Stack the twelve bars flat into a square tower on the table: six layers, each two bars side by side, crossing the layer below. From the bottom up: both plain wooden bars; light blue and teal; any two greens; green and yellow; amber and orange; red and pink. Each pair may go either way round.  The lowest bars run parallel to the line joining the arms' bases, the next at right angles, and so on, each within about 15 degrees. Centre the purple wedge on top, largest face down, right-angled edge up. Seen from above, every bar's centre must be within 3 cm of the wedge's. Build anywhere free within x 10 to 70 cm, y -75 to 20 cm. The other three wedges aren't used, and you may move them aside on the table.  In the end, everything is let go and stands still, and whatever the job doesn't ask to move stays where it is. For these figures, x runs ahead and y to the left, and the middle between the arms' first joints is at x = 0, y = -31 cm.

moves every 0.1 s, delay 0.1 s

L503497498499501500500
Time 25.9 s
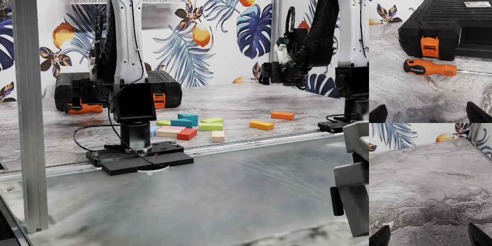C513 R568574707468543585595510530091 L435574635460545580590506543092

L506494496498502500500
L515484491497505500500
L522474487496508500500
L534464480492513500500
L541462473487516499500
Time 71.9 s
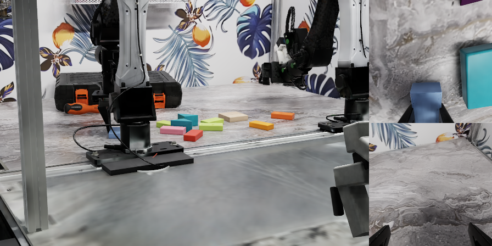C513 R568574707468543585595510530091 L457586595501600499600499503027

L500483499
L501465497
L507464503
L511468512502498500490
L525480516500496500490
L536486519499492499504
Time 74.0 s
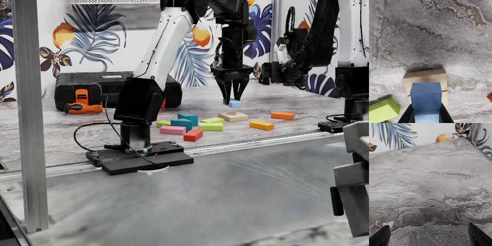C513 R568574707468543585595510530091 L532577644503600501591497541028

L508508501497492501490
L504511499497494501490
L503513499498496501490
L503509499499497500490
L503505500500498500504
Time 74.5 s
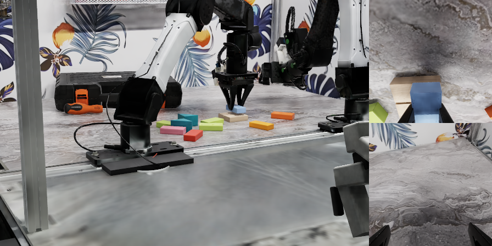C513 R568574707468543585595510530091 L533581644502600499589499547027

L503504499
L502503498499499500490
L502503497
L502503497
L502503498499499500504
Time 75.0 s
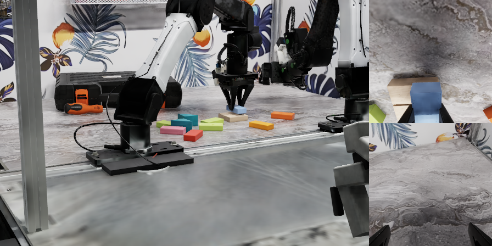C513 R568574707468543585595510530091 L534581645502600499588499547028

L501503498
L500503499499499500490
L500502499
hold
L500500500500500500504
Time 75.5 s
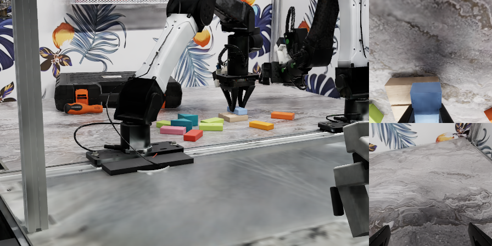C513 R568574707468543585595510530091 L534582644502600499588499548027

hold
L500500500500500500490
L500500500500500500519
L499499500500500500520
L500498500500500500514
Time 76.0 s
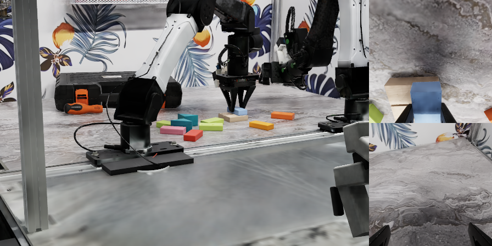C513 R568574707468543585595510530091 L534582644502600499588499548045

L500498500
L500480500
L500463500
L499457500500501500500
L498460498
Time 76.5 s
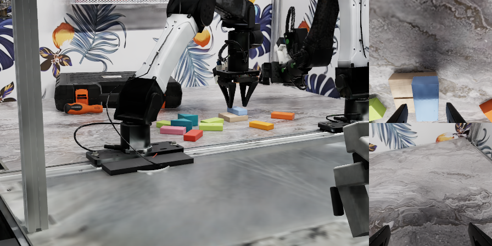C513 R568574707468543585595510530091 L535577645502600499588498548046

L489479490498509502500
L483492486497516503500
L471498480498528503512
L465490480502538500512
L455481481506549496516
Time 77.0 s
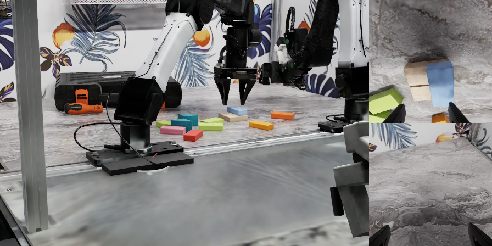C513 R568574707468543585595510530091 L528578636496599489595507529057

L449477485509557493510
L441482482509562493515
L438487479509565494510
L434491475508567495510
L432492473508569496505
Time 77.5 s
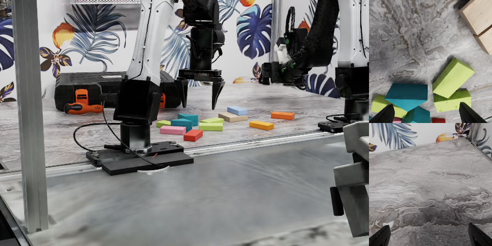C513 R568574707468543585595510530091 L503577621498599490594499465078

L431492473508569496500
L431493472508569497500
L439495477508563498500
L448497480507557499500
L464500489507545499500
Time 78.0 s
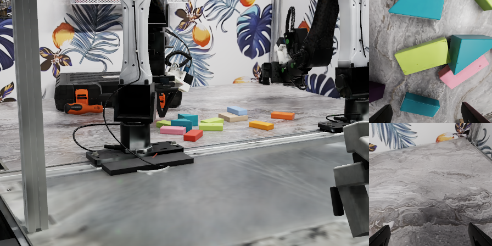C513 R568574707468543585595510530091 L476577606498600493550495413080

L476502495506535500500
L488507502506524500500
L494510505506515500500
L497505507506509500500
L498501507505505500500
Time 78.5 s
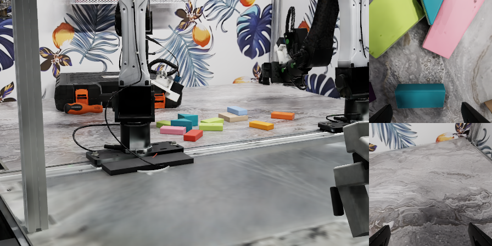C513 R568574707468543585595510530091 L471582603498600495524496403080

L498497507504503500500
L498497505503502500500
L498497503502502500500
L498497503
L498497502
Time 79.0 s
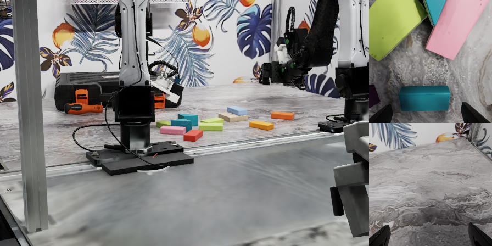C513 R568574707468543585595510530091 L470582604498600497522498402080

L499497502
L500497502
L500497502
L500497502
L500497502
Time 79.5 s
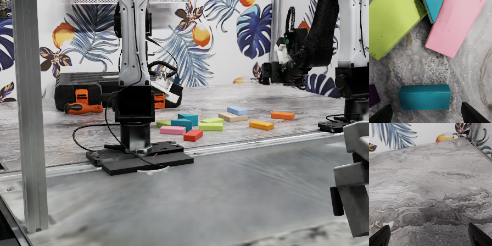C513 R568574707468543585595510530091 L470582604498600498521498402080

L500497502
L500498502
L500499501
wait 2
L500503501
L500508502
L500513501
L500518499
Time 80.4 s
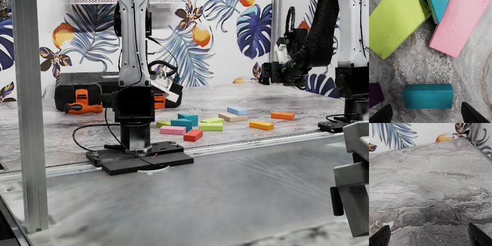C513 R568574707468543585595510530091 L470582605498600500521501402080

L500517496
L500514495
L501511495
L501510494
L501510493497500499500
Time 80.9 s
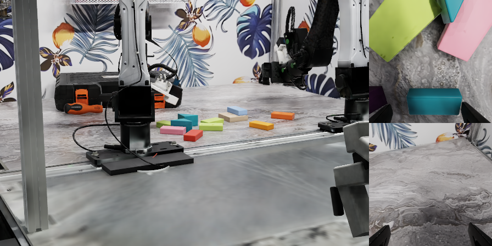C513 R568574707468543585595510530091 L470584606498600502521502402080

L501508493497500499500
L501505496
L501502499
hold
hold
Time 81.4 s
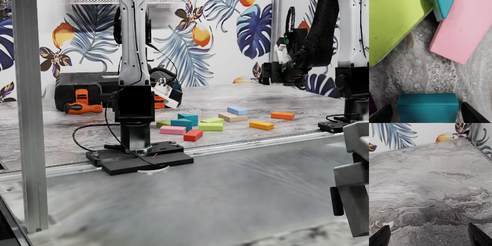C513 R568574707468543585595510530091 L470586605498600500522500402080

hold
L501500499500500500471
L500500499500500500471
L500500500500500500484
L500499500500500500493
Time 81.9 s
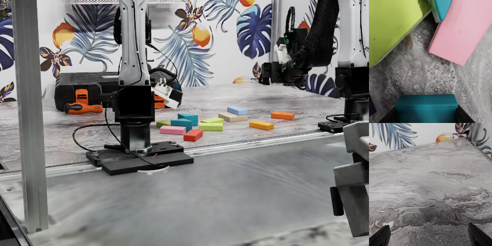C513 R568574707468543585595510530091 L470586605498600499521500402058

L500499500500500500493
L500499500500500500493
L500489498
L501479497
L509472504500498500490
L517467514
L535467527502495500490
L550470531500492500490
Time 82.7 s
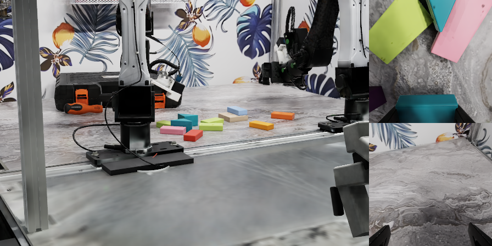C513 R568574707468543585595510530091 L474578608498600501521501402058

L563479535498488500490
L569487537497484500490
L570492538498482500490
L570493539498481500490
L566494538499481500490
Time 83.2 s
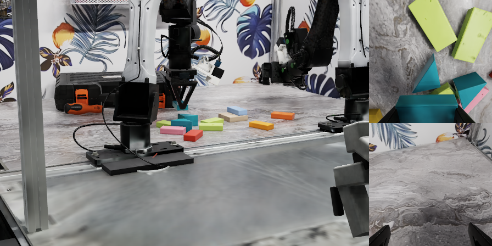C513 R568574707468543585595510530091 L503574626499600499528500404058

L564496537499481500490
L553498529499483500490
L544500522498484501490
L528503512498487501490
L518505507498490501490
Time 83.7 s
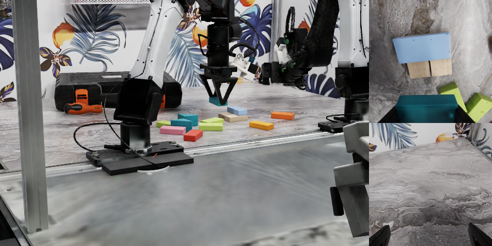C513 R568574707468543585595510530091 L524575640500600500543500410058

L510512502498493502490
L508517503499495501490
L510516504500497501490
L512514507502498500504
L511508506502499500490
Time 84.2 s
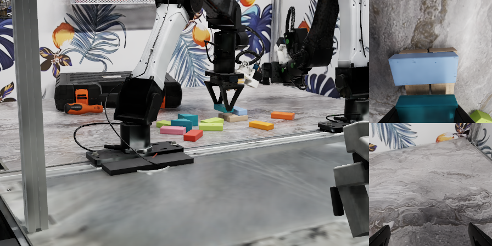C513 R568574707468543585595510530091 L526581640498600496547498412058

L509504506502499500493
L507500506502499500493
L507499506503498500493
L507498506503498499490
L506498506503499500490
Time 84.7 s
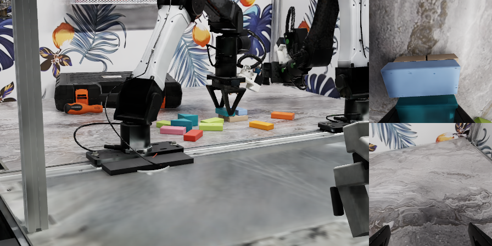C513 R568574707468543585595510530091 L527582640498600496547497412058

L505498505
L504499504
L501500502
hold
L498501501
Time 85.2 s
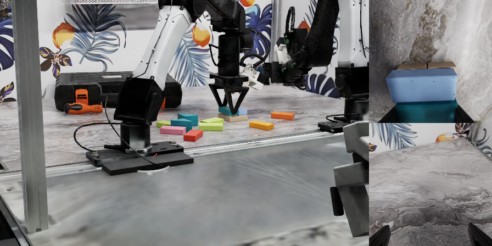C513 R568574707468543585595510530091 L529582641499600498548499412058

hold
hold
hold
hold
L499500500500500500519
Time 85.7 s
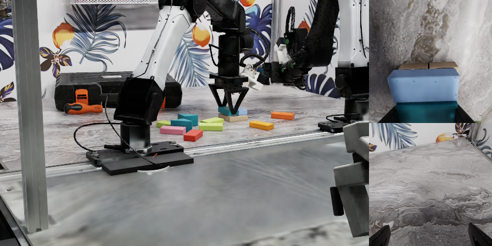C513 R568574707468543585595510530091 L529582641499600499548499412058

L499499500500500500519
L499499500500500500514
L500498500
R500498498494500498500 L500478499
R500495496488500496500 L500459499500499500500
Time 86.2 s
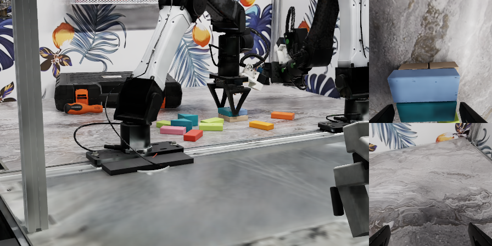C513 R568575707469544584595510530091 L529581641499600499548499412076

R499492490473500491494 L494457497499491499500
R499492484461500487494 L488466490498484500500
R501503473446500482492 L475483478496468500491
R506521457434499477495 L467489474497454500491
R510531445426499474500 L457491472499439499485
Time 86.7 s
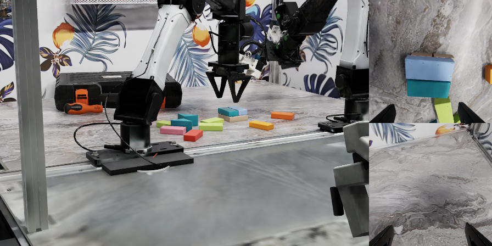C513 R565562711474564572596509527082 L527574640498600497562499421070

R512531438422499473500 L456492476503430498490
R513529438431499476500 L454494476505425498486
R514526439441499480500 L453496476505422498491
R515521444457499485500 L451497476506421498495
R515515450471500490500 L449499475506421498500
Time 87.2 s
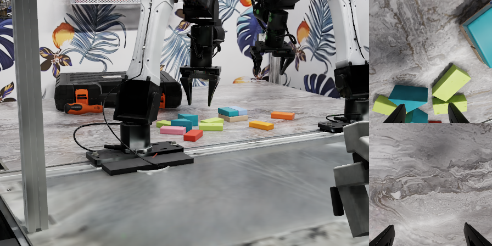C513 R565569703495599514597502523081 L504575625499600494600501504050

R510506464483500494500 L453500476505428498500
R504501478490500497500 L459500479505435498500
R502501485493500498500 L472502486504451498500
R501501487493500498500 L481505490503464499500
R501500490495500499500 L492510495503478499500
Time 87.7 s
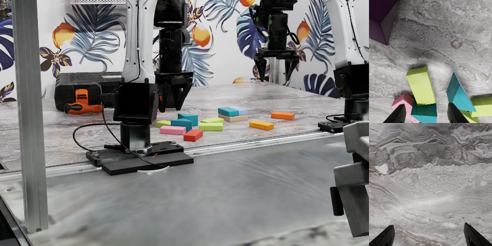C513 R568570696499600502597500523081 L488577616501600497571501571050

R500501494496500499500 L496515496502487499500
R500502496 L498510497502493499500
R500502499 L498504498502496499500
L499501498
L498501495
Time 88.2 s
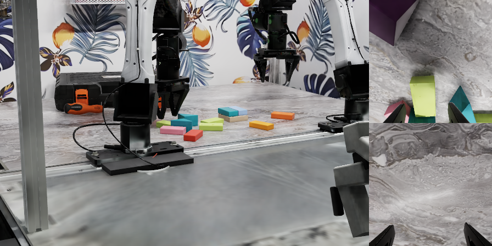C513 R568570694500600498597500523081 L488580617502600500564499577050

L498501494
L498501493
L498499494
L499498497
L500497498
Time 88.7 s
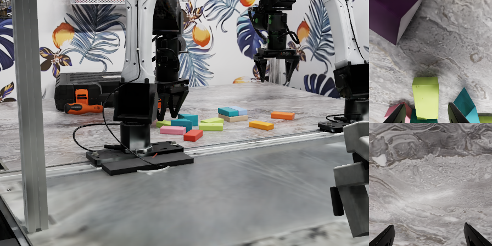C513 R568570694500600499597500523081 L487581615502600499562500578050

L500497499
hold
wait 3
L500505499
L500510500
L500515501
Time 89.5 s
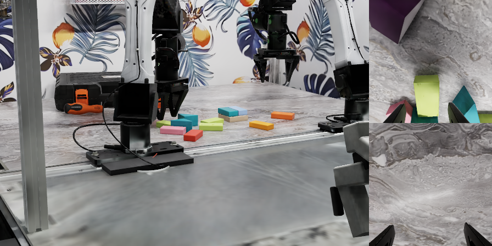C513 R568570694500600499597500523081 L487581615502600500562499578050

L500518503
L500516503
L500513503
L500509504
L500508504
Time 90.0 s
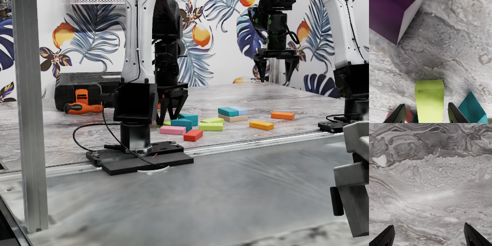C513 R568570694500600499597500523081 L487584614502600501562498578050

L500507503
L500506502
L500503502
hold
hold
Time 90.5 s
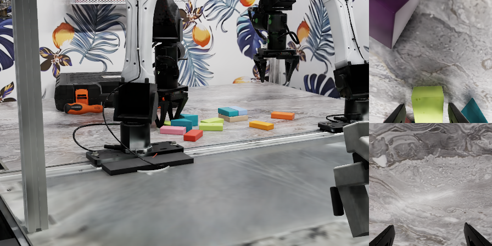C513 R568570694500600499597500523081 L487586615502600500562499578050

hold
hold
L501499500500500500471
L500499500500500500471
L500499500500500500485
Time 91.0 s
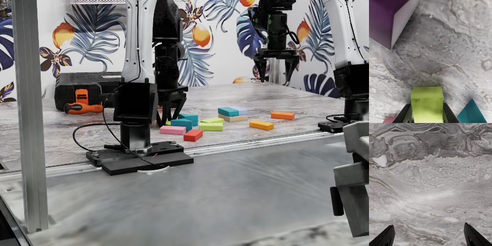C513 R568570694500600499597500523081 L487586615502600500562499578029

L500499500500500500493
L500499500500500500493
L500499500500500500493
L499482500
L498464500
L501458501500501500490
L503458501501503500490
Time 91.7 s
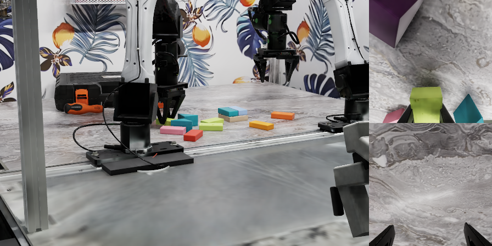C513 R568570694500600499597500523081 L487582616502600499562499579029

L512472502500512500504
L520484505498522501500
L536491516499538501500
L548496525498551502490
L554498531499562502490
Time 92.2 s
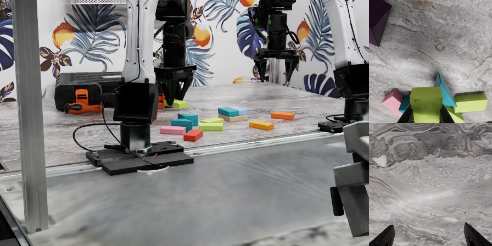C513 R568570694500600499597500523081 L496573624502600500582498558028

L556497532499569502504
L553496531499573502500
L551496529499575503500
L546498524498576503490
L542498520498577504490
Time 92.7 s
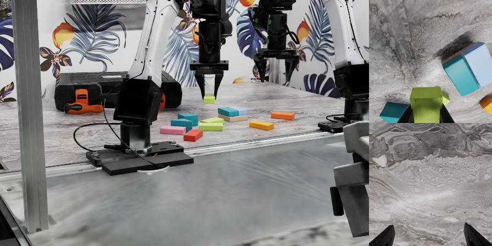C513 R568570694500600499597500523081 L517573640502600501599498485028

L533501514498570504504
L526504509498564504500
L516509502497549504500
L511511499497537503490
L506514497498523502490
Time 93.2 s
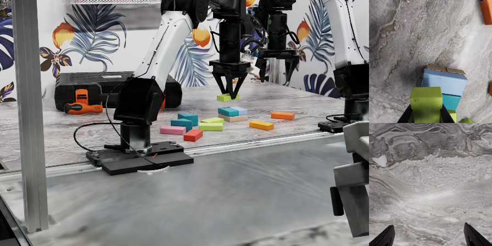C513 R568570694500600499597500523081 L530574648500600500562500421028

L504515497499514501504
L504511498499508501500
L504510498499505500500
L504507498500504500490
L504506499500503500490
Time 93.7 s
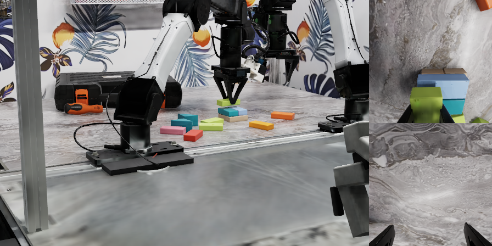C513 R568570694500600499597500523081 L530577648499600498550499414028

L504505498500503500504
L504505498
L503505498
L502504498500501501490
L501503499
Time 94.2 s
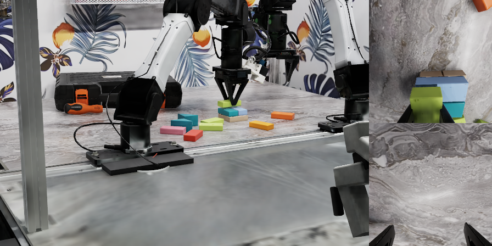C513 R568570694500600499597500523081 L531578647499600498548499412028

L500501500500500500504
hold
hold
L499501500500500500490
hold
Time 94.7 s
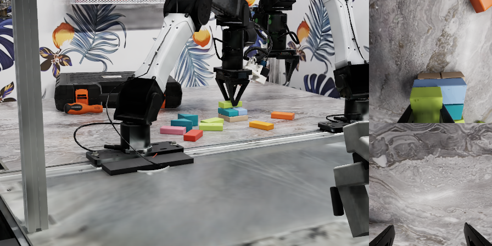C513 R568570694500600499597500523081 L532578647499600498548499412028

L499500500500500500504
hold
L500499501500500500490
L500496500500500500519
L500494501500500500520
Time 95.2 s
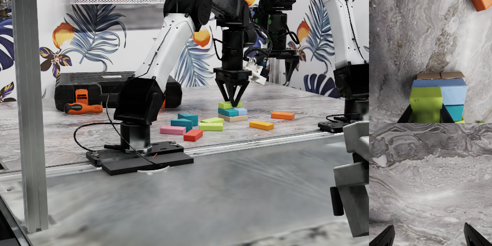C513 R568570694500600499597500523081 L532579647499600498548499412033

L500494500500500500514
L500493500
L500474500
L500454500500499500500
L496453490500487499512
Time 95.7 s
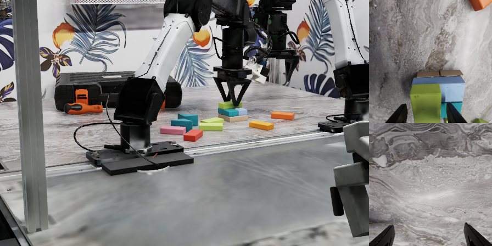C513 R568570694500600499597500523081 L532576647499600498548499412047

L489465476499475500512
L476489450495456501524
L472494440498443499519
L473498435504434498514
L477502439510430496505
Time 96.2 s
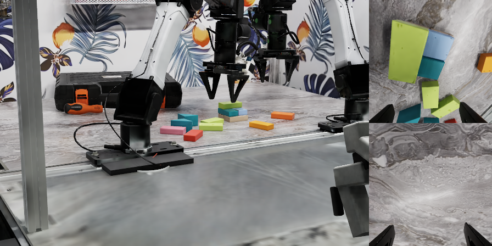C513 R568570694500600499597500523081 L521573627494599488582498443078

L485509455512440496500
L491514470511450495500
L502514494510467495500
L506514505509480495500
L509504511508489496500
